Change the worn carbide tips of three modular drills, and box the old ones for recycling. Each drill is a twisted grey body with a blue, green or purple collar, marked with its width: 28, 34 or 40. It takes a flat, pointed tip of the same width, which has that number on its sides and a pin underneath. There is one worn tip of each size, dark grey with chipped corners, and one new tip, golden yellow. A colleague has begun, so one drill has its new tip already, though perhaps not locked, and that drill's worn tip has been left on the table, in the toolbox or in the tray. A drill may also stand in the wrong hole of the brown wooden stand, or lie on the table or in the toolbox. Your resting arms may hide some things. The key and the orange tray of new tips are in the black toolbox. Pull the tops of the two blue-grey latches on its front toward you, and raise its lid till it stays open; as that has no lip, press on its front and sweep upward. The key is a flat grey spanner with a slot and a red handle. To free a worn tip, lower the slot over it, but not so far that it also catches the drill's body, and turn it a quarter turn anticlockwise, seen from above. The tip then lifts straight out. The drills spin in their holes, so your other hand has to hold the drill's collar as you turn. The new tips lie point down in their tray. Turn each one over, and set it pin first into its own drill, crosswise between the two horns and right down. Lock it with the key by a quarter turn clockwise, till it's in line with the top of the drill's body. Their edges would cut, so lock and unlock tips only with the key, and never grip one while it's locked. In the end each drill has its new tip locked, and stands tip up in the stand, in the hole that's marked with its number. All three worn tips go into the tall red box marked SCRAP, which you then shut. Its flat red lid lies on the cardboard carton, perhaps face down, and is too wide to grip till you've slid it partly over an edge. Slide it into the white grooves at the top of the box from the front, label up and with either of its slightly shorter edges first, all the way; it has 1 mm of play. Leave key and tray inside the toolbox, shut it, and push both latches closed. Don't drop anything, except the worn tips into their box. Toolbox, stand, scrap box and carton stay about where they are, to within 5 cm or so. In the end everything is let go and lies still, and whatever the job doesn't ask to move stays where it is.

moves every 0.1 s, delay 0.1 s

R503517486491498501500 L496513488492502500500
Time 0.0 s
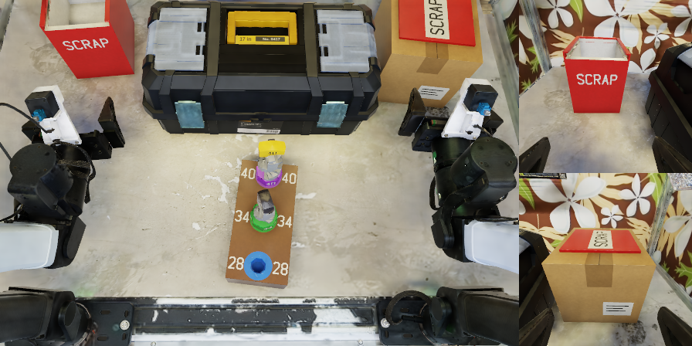C569 R582641343512513598599497488092 L428649339495516599600494506093

R506534472481496501500 L491527476483504500500
R508537461476497501500 L489526469480503500500
R505537459474498501500 L492521469479502501500
R498533462473498500495 L501518472479503502500
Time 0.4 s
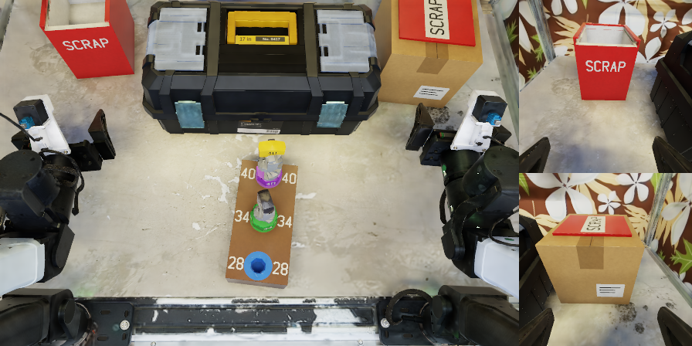C569 R585644337511523597599497489092 L424650333495524597600494507093

R495533463471500500495 L504517474477503502500
R489527466469501500480 L507511477476502502484
R485516468470502500482 L510503479477501503484
R477508469468502500474 L517499479475501502476
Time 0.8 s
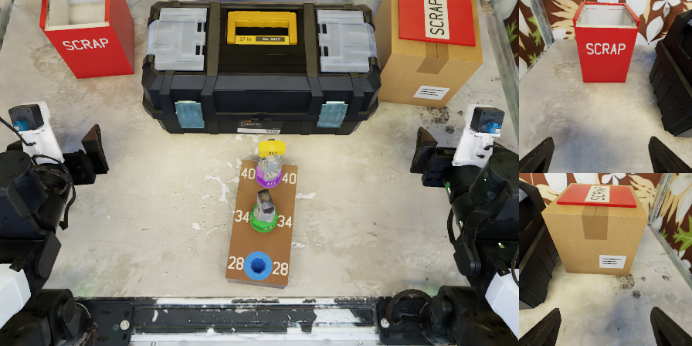C569 R582647328509541591600495493075 L425650326497539592600496505081

R473506468465503500483 L520498478473499502484
R459503472459501499475 L528496478469499502476
R450501474455500499482 L535494478466499503484
R443499484455498498474 L545493483463501504476
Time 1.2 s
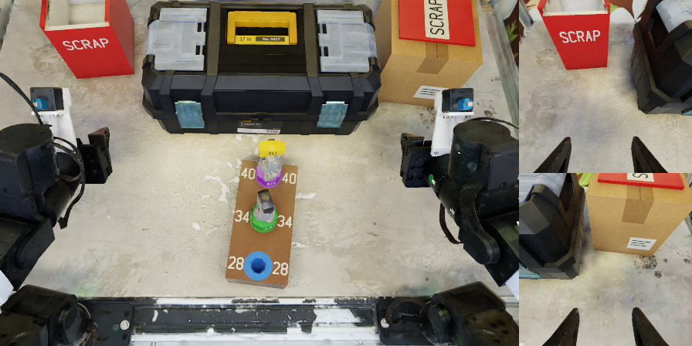C569 R566642323501566575600496502041 L437643323504558582600496498051

R443497491458497498482 L550496486460501505484
R452501498465497498479 L552499491462502505476
R457500503471496499487 L552500495464504504484
R469503507479498499489 L543501498472503502482
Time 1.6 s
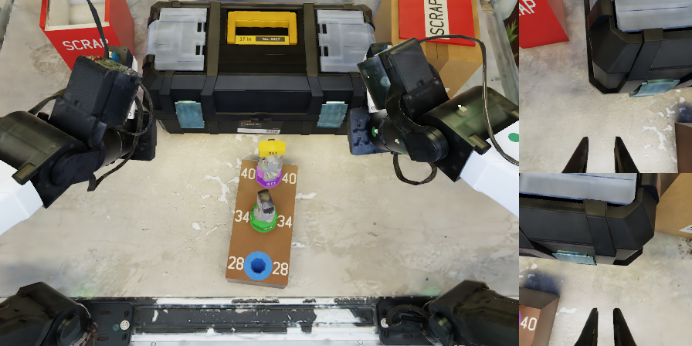C569 R544641327497590545599497511008 L458640324507584554600498491020

R476503511485499499500 L536503501477504502490
R488503504490500499500 L527505501483503502490
R496502497494500499500 L523503504488502501500
R501501492495500499500 L514502501492501500500
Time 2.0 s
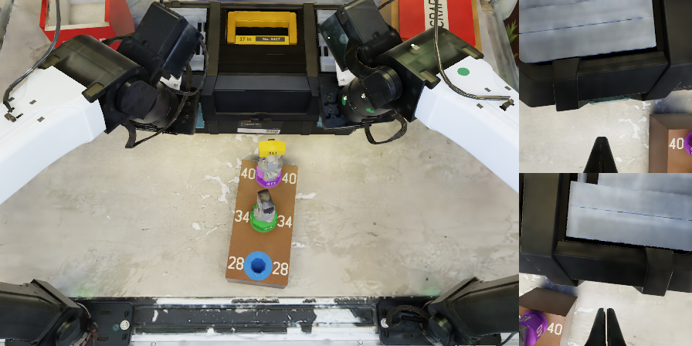C569 R536641332496594533599499513000 L471640329508593536599497487000

R501501493496500499500 L506500497495500500500
R501500494497500499500 L500499494496500501500
R501500496 L500497495
R500499497 L500497496
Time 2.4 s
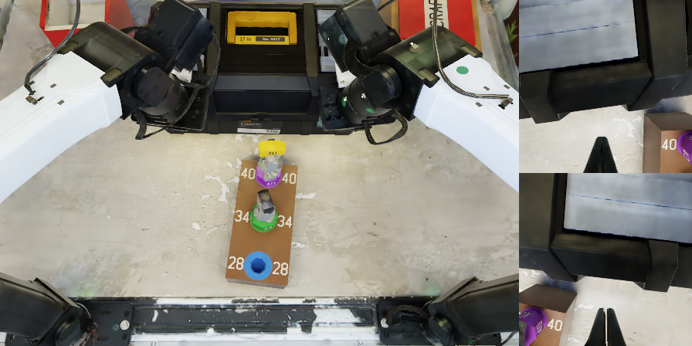C569 R536642331497595530599499513000 L473641329508594532599496487000

L500497497
L500499497
R500502499 L500500498
R500502500
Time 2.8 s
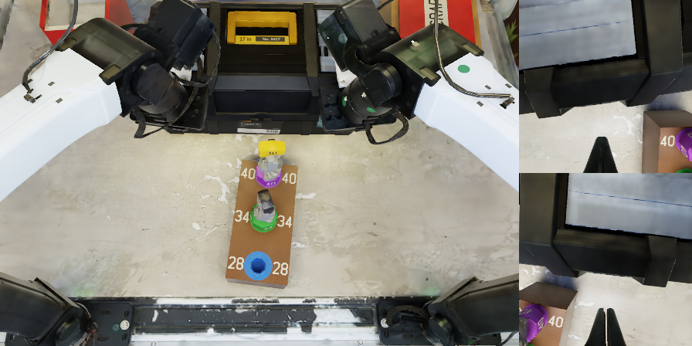C569 R536641331497595530599499513000 L473640328508595531599496487000

hold
hold
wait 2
R500500507 L501500506
R500500513 L500500511
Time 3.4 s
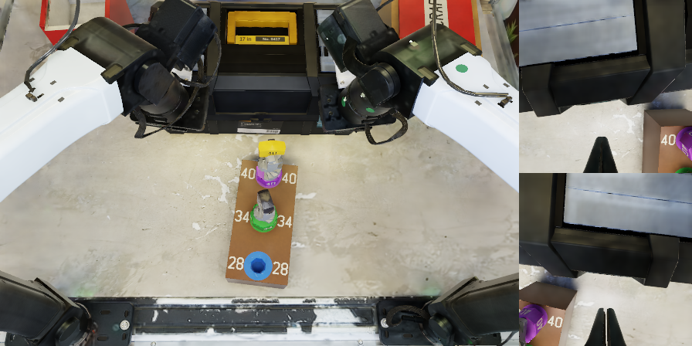C569 R536641331497596529599499513000 L473640328507595530599496487000

R500500519501499500500 L500501515
R501500521 L499502517501500500500
R503500522 L497502518
R502499523 L496501519
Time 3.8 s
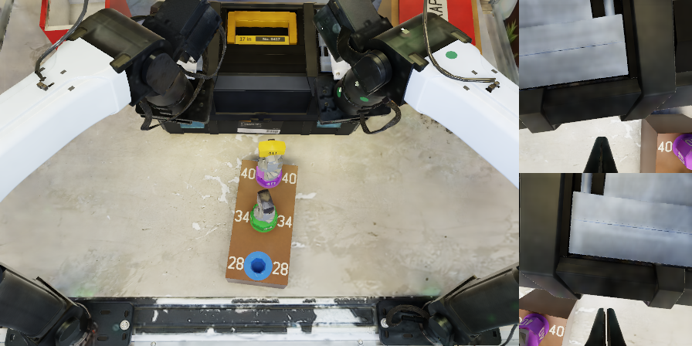C569 R535642335497596529599499513000 L474641332508595530599496487000

R502499516 L497500520
R501498510 L498500520
R502501506 L498500515
R501504506 L498500510
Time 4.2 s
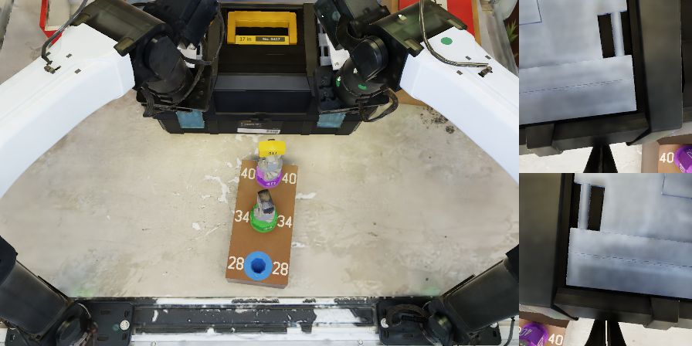C569 R535642339497596528599499514000 L474641336507595529599496487000

R501507506 L498503510503501500500
R501510505 L499506510504500499500
R502513504 L499509510504500499500
R502514503 L499512509504500499500
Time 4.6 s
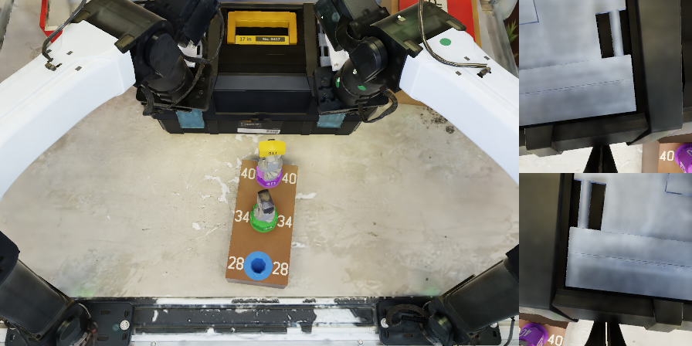C569 R535644338497596528599499514000 L474642336508596528599496487000

R502511503 L498512508504500500500
R502511503 L497512507504500500500
R502510503 L497510507504500500500
R503511503 L497509507504500500500
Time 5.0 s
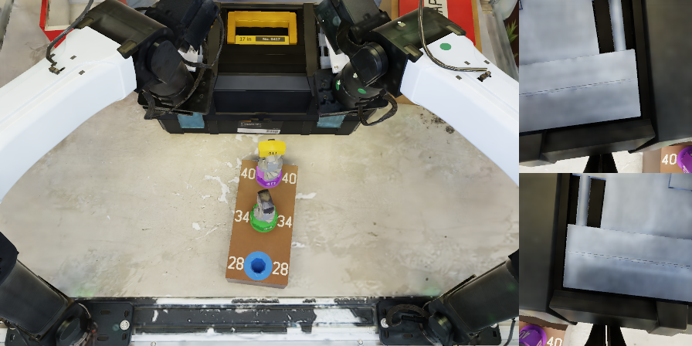C569 R535644338496596529599499514000 L474643336508595529599495486000

R503511503 L497509507
R502511503 L497509508
R502510503 L497509508
R502510503 L497510507
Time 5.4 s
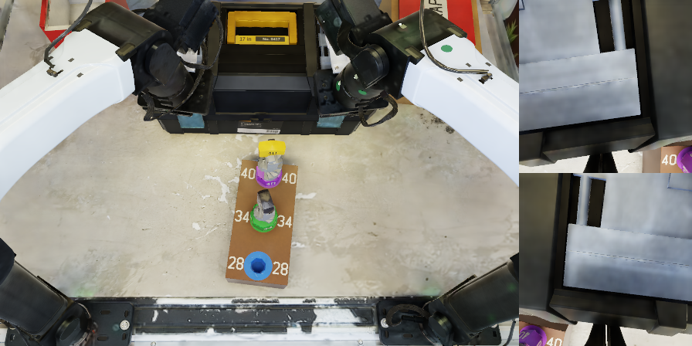C569 R535644338496595530599500514000 L474643336509595530599495486000

R502510503 L497509507
R503510503 L497509507
R502510503 L497509507
R502510503 L497509507
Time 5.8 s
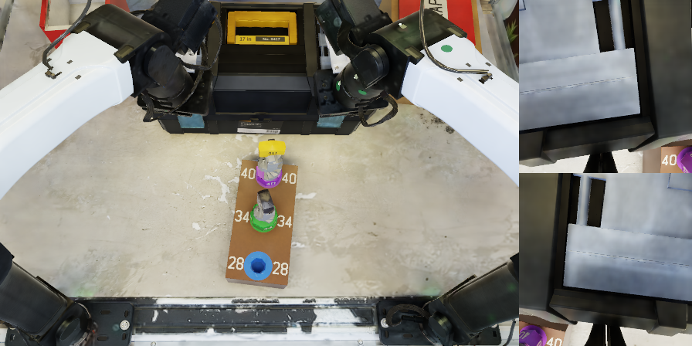C569 R535644338496595530599500514000 L474643336509595530599495486000

R502511503 L497509507
R502511503 L497509507
R502510503 L497509507
R502513483 L498512487
R502516463 L498515467
R504516465 L496515469
R505515471494500497500 L495515474496499503500
R506499490493501497500 L493499491493499504500
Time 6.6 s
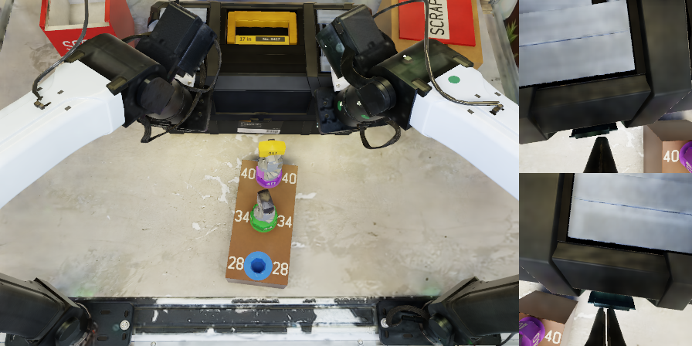C569 R535645333495594534599500515000 L474644331510593536599495485000

R508485499492500496500 L491485500492500504500
R506485515494501497500 L493486516494500503500
R503487531499501500500 L497489530499499500500
R505496523 L495498521
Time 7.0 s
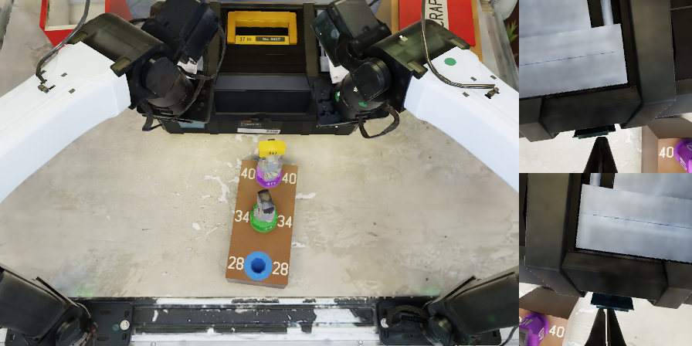C569 R534642335497595531599499514000 L475641334509594533599496486000

R505500509 L496502508
R502500503 L497502507
R502501503 L498503507
R502503503 L498505507
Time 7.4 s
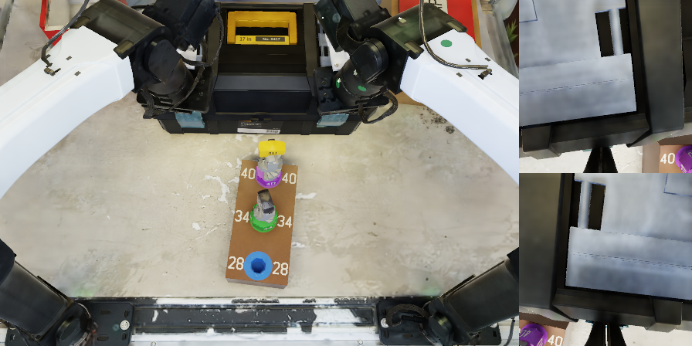C569 R535643339497596529599499514000 L474642336508595530599496487000

R502506502 L498508506
R502508502 L498511505
R502509501 L498512505
R502506494 L498509498
R502503487 L498505491
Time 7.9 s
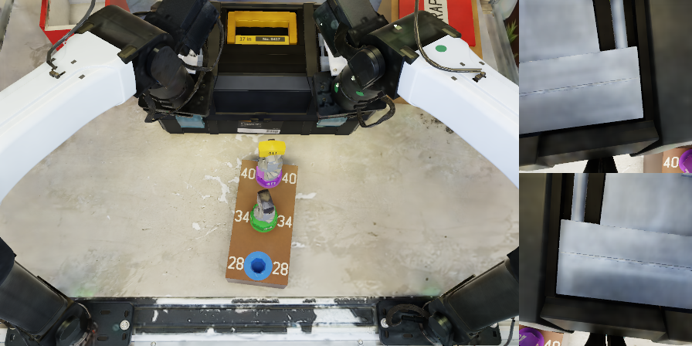C569 R535646338497596528599499514000 L474645336508595530599496486000

R502498481 L497502484
R502492477 L496496479
R502491481 L496494481
R503493487 L496493487
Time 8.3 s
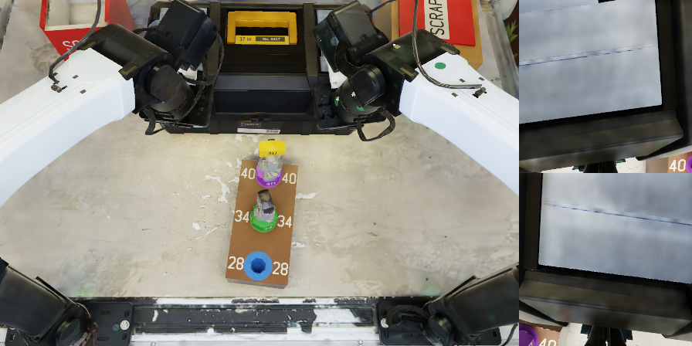C569 R535648334496595529599499515000 L474647333508595531599496486000

R503486495501501500500 L497485496502500500500
R503479499502501500500 L497477499503500500500
R500474505512499502500 L500473506513502498500
R497471513522496505500 L504470514522504495500
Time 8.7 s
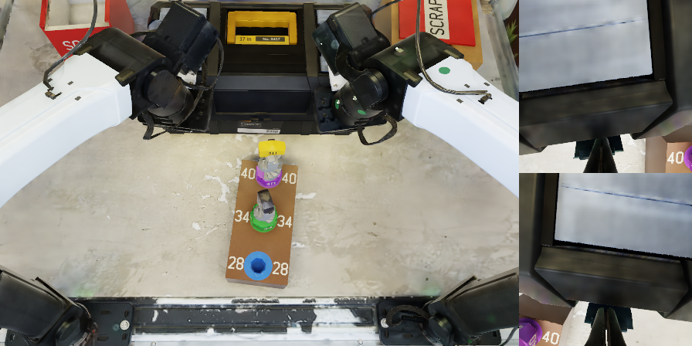C569 R535646333496595530599500515000 L474646331509594532599496486000

R502479504523495504500 L500478507524505496500
R507487497520495502500 L495488499520506498500
R505490499515497500500 L496492500514504500500
R502490504511498500500 L500491505510502500500
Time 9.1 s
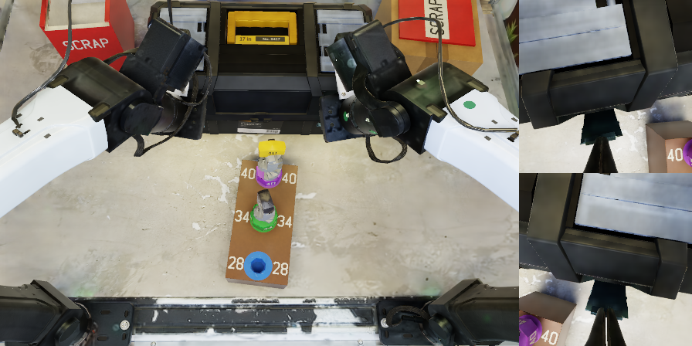C569 R536644332491589544598501519000 L473643329513588545598495481000

R500488508508499500500 L503489510508501499500
R501489506506499500500 L502491508507501499500
R502491504505500500500 L500492506505501500500
R502491503504500500500 L499493504505501500500
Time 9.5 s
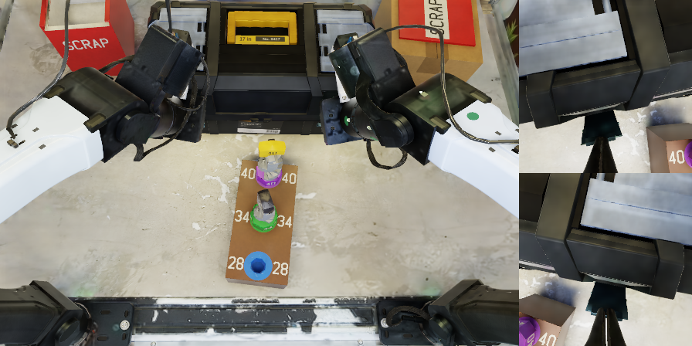C569 R535643332490587548598500520000 L473642330514586549598496480000

R502492502504500500500 L500493504504500500500
R502494501 L500494502
R502497500 L500497501
hold
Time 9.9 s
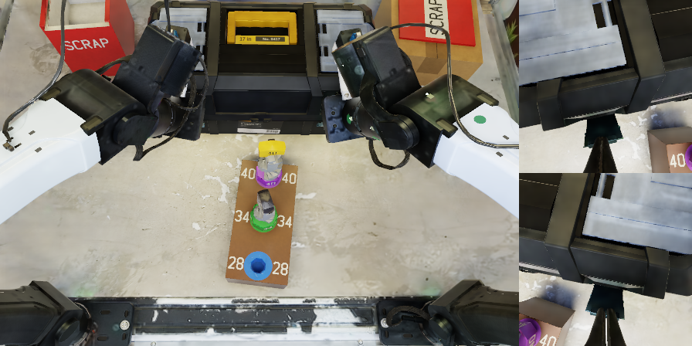C569 R536640333490585551598499520000 L473641331514584552598497480000

hold
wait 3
R499503508 L501502508500501499500
R498506517501500500500 L501504516501501499500
R497513519 L501511519
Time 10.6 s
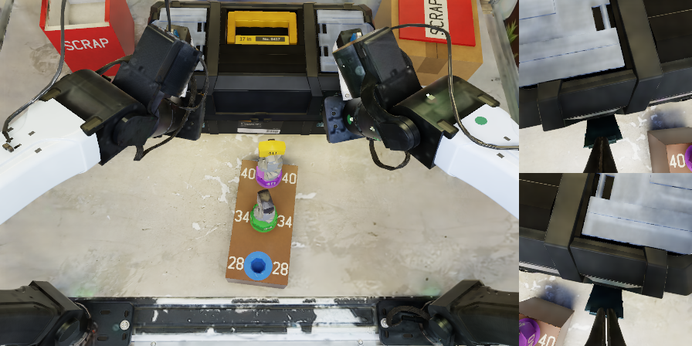C569 R536641333490585552598499521000 L473640332514583553598497479000

R499518520499500500500 L501519519499500500500
R499513514 L501518514
R498508508 L502515508497501500500
R497502508 L501507508497501500500
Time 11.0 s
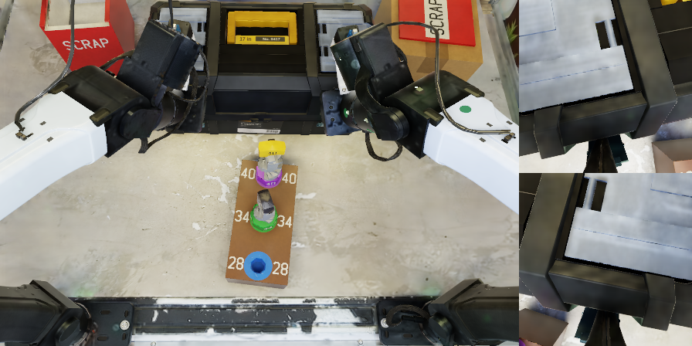C569 R536644338492585552598498520000 L473643336514583555598498479000

R497499510498499500500 L501503511496501500500
R497496514 L501500515496500500500
R497492516 L500497519
R498486516499500501500 L499491520
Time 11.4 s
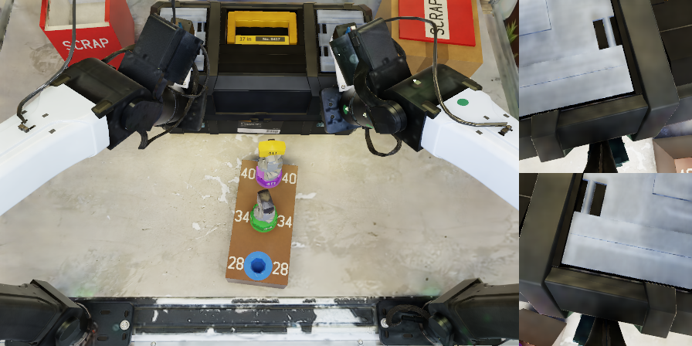C569 R537644339492586550598497521000 L473643336513585551597498478000

R498481516 L499486520
R499472519503501502500 L498477522503498499500
R499465521505501502500 L498470524504498499500
R499460525505501503500 L498464527505498499500
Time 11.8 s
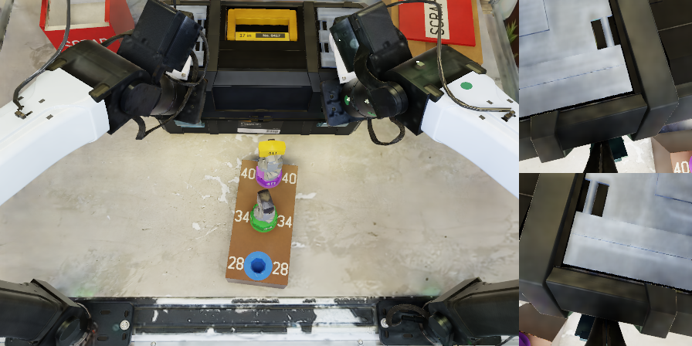C569 R537641340493588546597497522000 L473639337513587548597498477000

R499459527505501502500 L498463529505498499500
R498459531506501503500 L499463533506498498500
R497460535507501503500 L500465536506499498500
R496463538509500503500 L501468538507499498500
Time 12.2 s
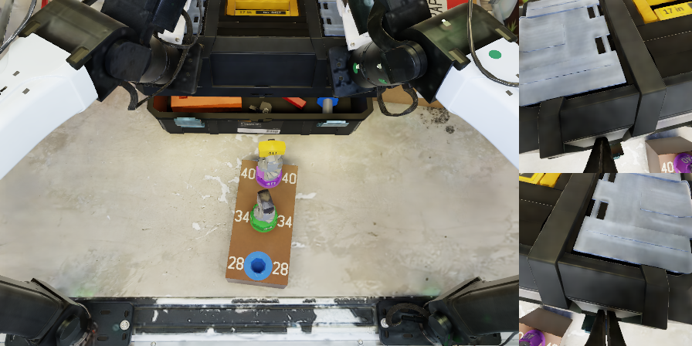C569 R537628346491586551598497521000 L473626344515583553597497478000

R496466540510500504500 L501471539509499498500
R496471541511500504500 L502475539509500498500
R496473542512499504500 L501478539509500498500
R495474546513499504500 L501480542510500498500
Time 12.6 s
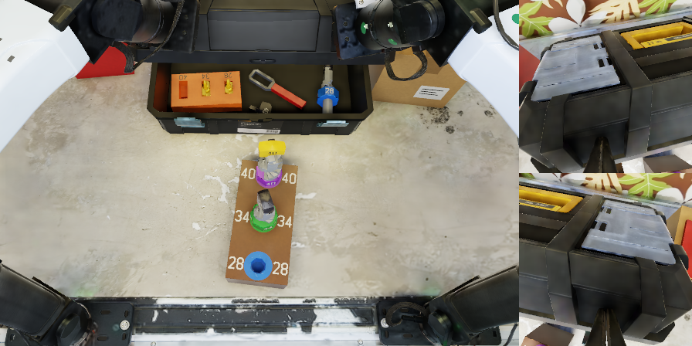C569 R536616355490581558598498521000 L473615354516577561597497478000

R495474550514500505500 L501480544511500497500
R495474554516500505500 L502481547512500497500
R494476555516500506500 L502481549513500496500
R494480555516499505500 L503484549513501496500
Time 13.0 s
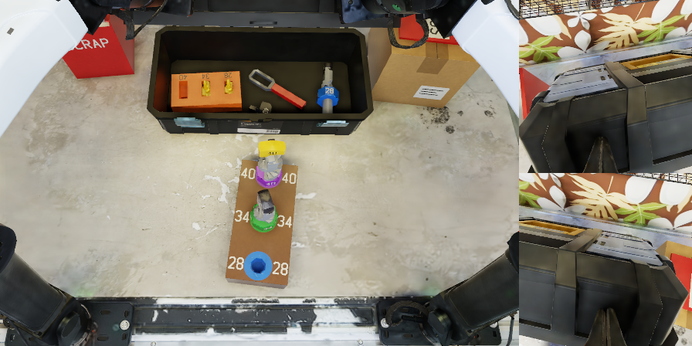C569 R536608366488573568598498520000 L473607366518569570598497478000

R494484554515499505500 L503487549513501496500
R494490550513498504500 L503491547512501497500
R495495546511498504500 L503494546511501497500
R495501538508498503500 L503500538507502497500
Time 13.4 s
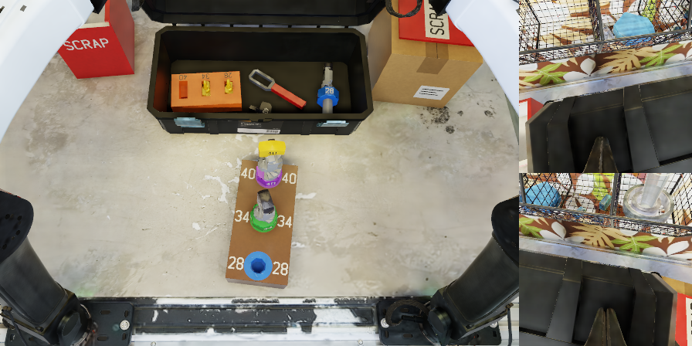C569 R536602380487561578598498518000 L473603378518559579598498479000

R496506531504498502500 L502504532505502498500
R496509526502498502500 L502506527503502498500
R497510524 L502508526502502498500
R496511517 L502508521
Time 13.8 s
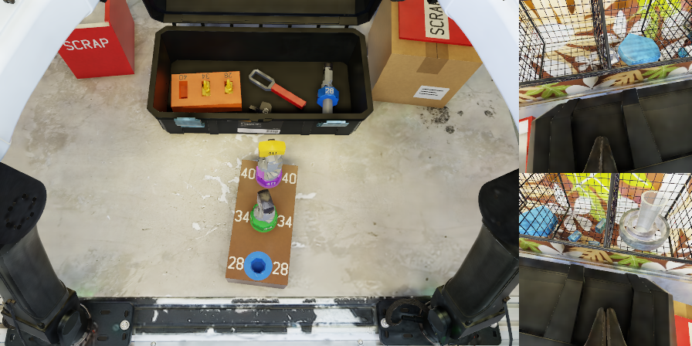C569 R536600390486554583598498518000 L472602387518553583598498480000

R496512512 L503509515
R497511504496498500500 L502507507497502500500
R498508500494498499500 L501505504495502500500
R498503498494498499500 L500501502495502501500
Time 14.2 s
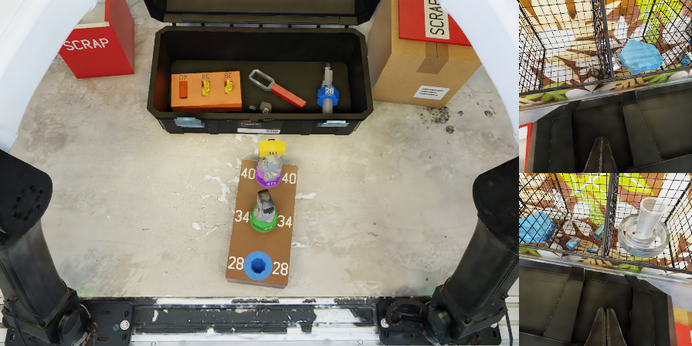C569 R537600391486554583598498518000 L472601388518553583598498480000

R498497497494498500500 L500500499494502501500
R497487499498498501500 L501493501496502500500
R495479502500498502500 L503486505499502499500
R495488503 L503495506
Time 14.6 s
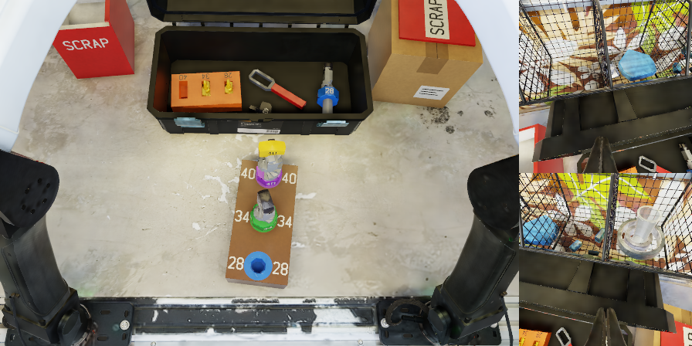C569 R537595390486555582598498518000 L472594388518552584598498479000

R494500504498498501500 L503507505497502500500
R495513502496498500500 L503518504494502500500
R495515503495498500500 L503520505494502500500
R495513504496498501500 L504517506496502500500
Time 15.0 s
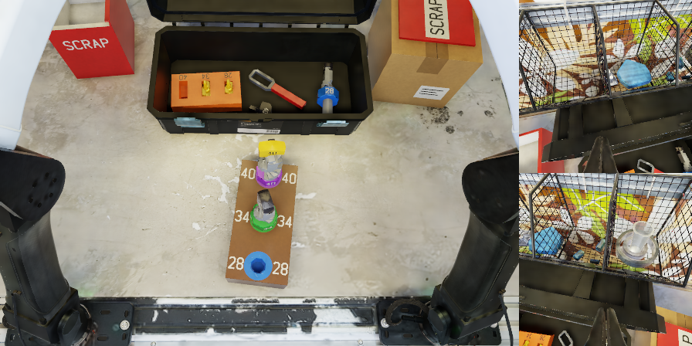C569 R537590390485553583598498518000 L472590387519550584598498479000

R495512504497498501500 L504515507496502500500
R495509503 L503512506497502499500
R497503502 L501508504
R498500501 L499503501
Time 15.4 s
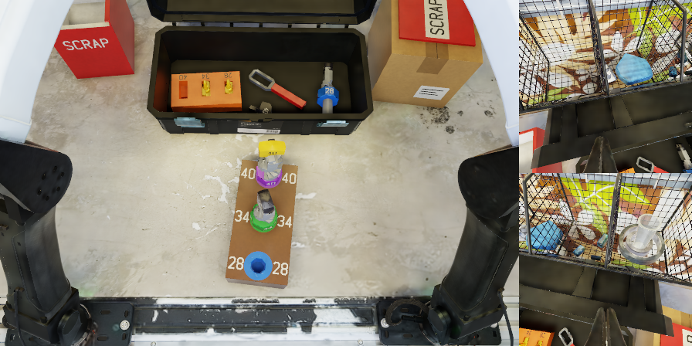C569 R536593391485555582598499519000 L473594389520553582598498478000

hold
hold
R500497500
R501497500
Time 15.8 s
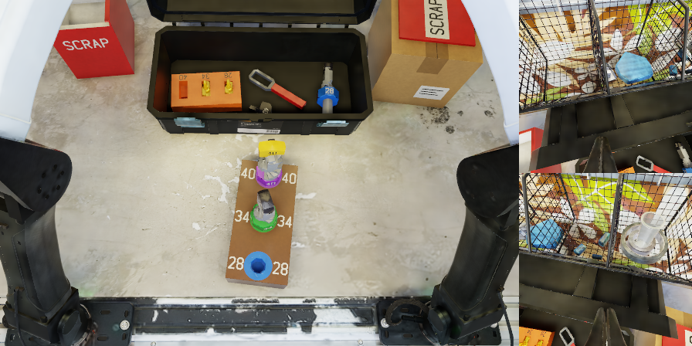C569 R535594391484556581598499520000 L473594389521554582597497477000

R500497500
R501497500
R500498500 L500497499
L500496500
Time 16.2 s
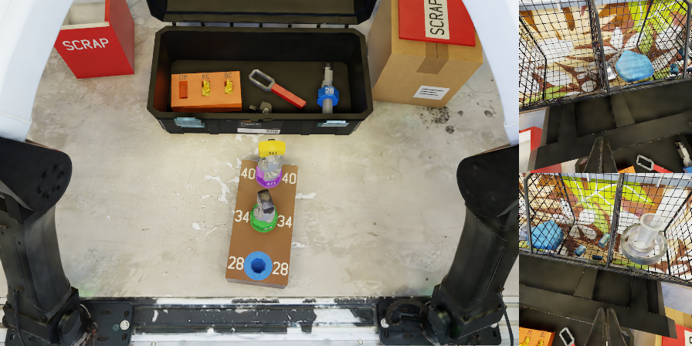C569 R535593391484556582598499520000 L473595389521554581597497477000

L500496500
L500495500
L500495500
R501499498 L500495498
R501500496 L500495498
R506498479496502499514 L501495498
R512494462493503498508 L501495498
R517491438489507497507 L501495498
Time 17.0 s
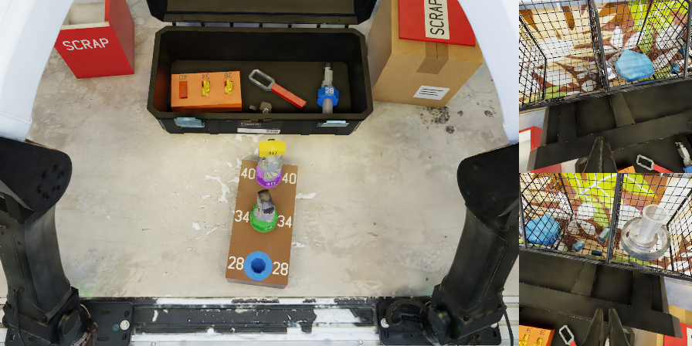C569 R536597389485560579598499519010 L473595389521554581597497477000

R519492421486511496500 L501495498
R512511420481513494508 L501495498
R506533426477514493506 L501495498
R502559442472515491508 L501495498
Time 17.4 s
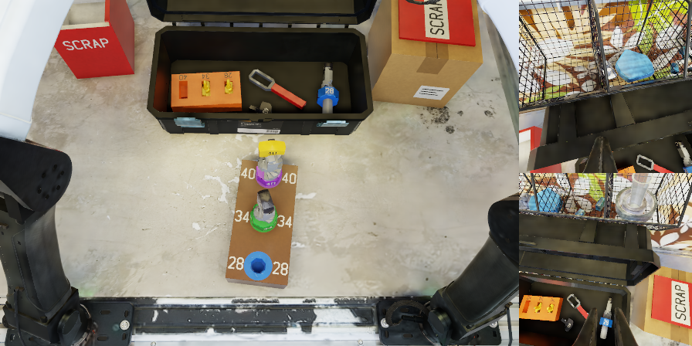C569 R538594369491568573599500513014 L473595389521554581597497477000

R501574451469515490505 L500496498
R503577462470515490508 L499496498
R504581470470514489506 L499496498
R505585478471513488509 L500497499
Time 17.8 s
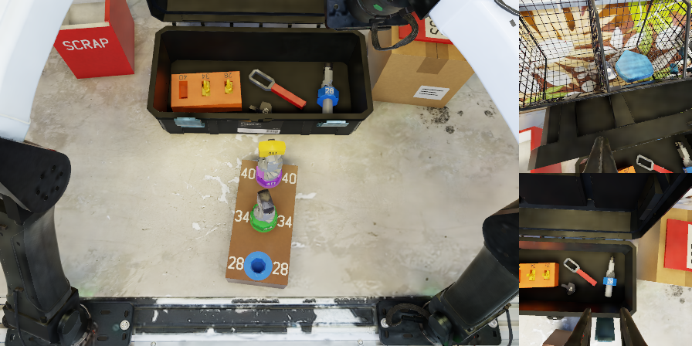C569 R535613356502586552600496503024 L473595389521554582597497477000

R505584482472512488506
R507580486473510489508
R509576488474509490505
R511566490477507491500
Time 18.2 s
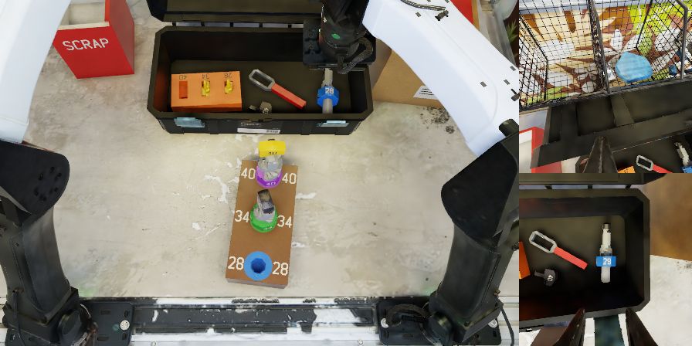C569 R534642353516596523599485494036 L473594389521553582597497477000

R512555493480507492500
R513542498485506494500
R514534500487506495500
R512529496490504496500
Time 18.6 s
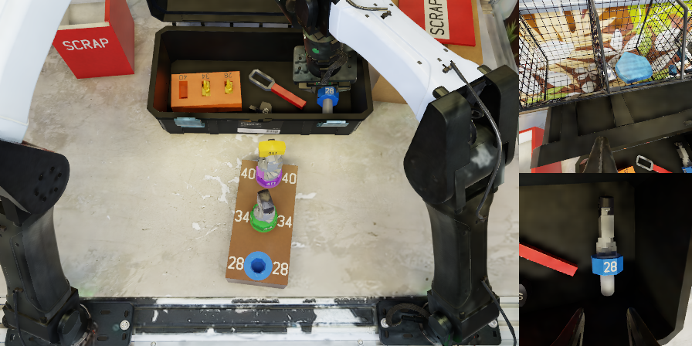C569 R535658354522597509597479491036 L473594389521553582597497477000

R510525492492502496500
R508516490494501497500
R507511490494500497500
R507507490495500497500
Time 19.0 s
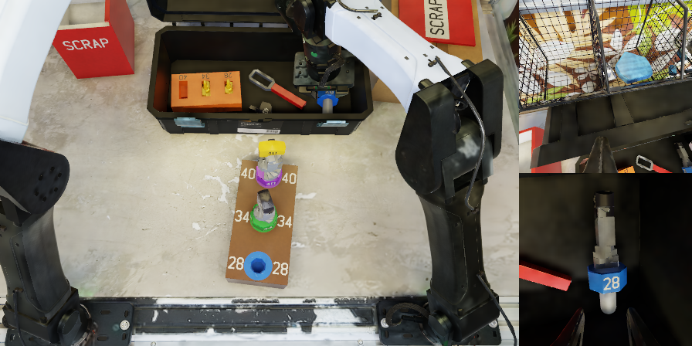C569 R536664355522597505597478490036 L473594389521553582597497477000

R508506490494500497500
R508506489494500497500
R508506489494500496500
R508506489494500496500
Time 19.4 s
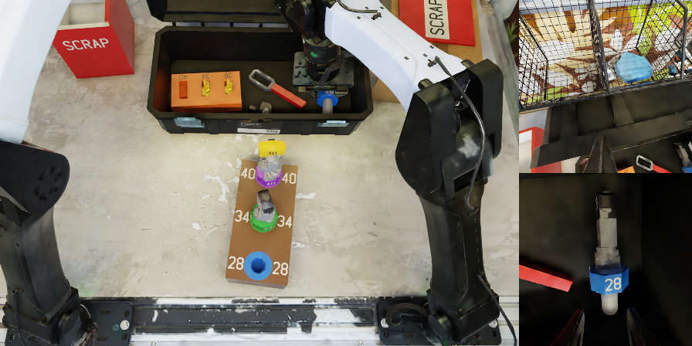C569 R536664355522597505597478490036 L473594389521553582597497477000

R507505491495500497500
R506504494497500498500
R504501497
hold
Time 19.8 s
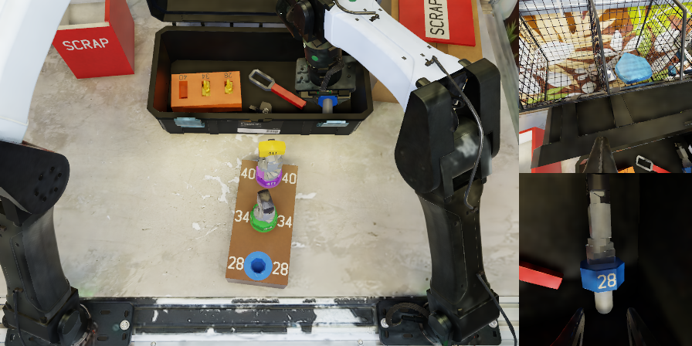C569 R538666353525597500596476490036 L473593389521553582597497477000

R500498501
R500498501
R500498501
R499498501
R499497502
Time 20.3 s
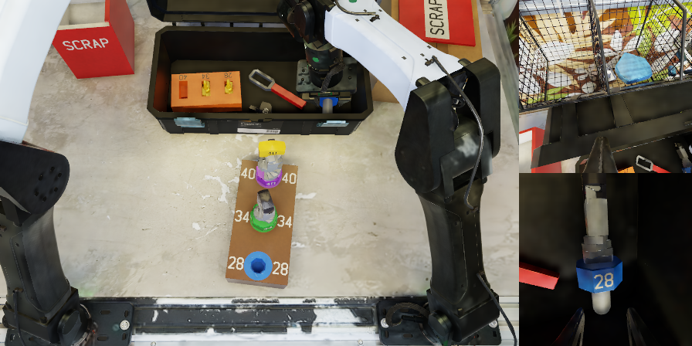C569 R539666352525597499596475490036 L473593389521553582597497477000

R499497502
R499497502
R499497502
R499497502
R499504505502497500500 L504493488501505497514
R499510507503495501500 L509485476501510493510
R500517504502496500500 L509476453502518487517
R501520501 L509461437505524480509
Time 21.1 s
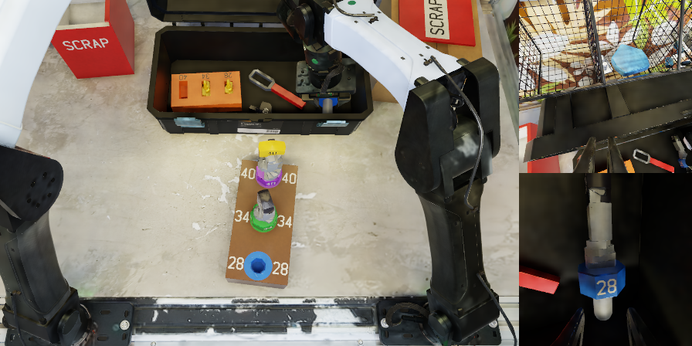C569 R539669353525597500597475492036 L474596385525556579596494473012

R501515501501499500500 L503458424506529475516
R501511501 L500459421508532471510
R500505503 L500475424506535471515
R500503502 L503490426505537471511
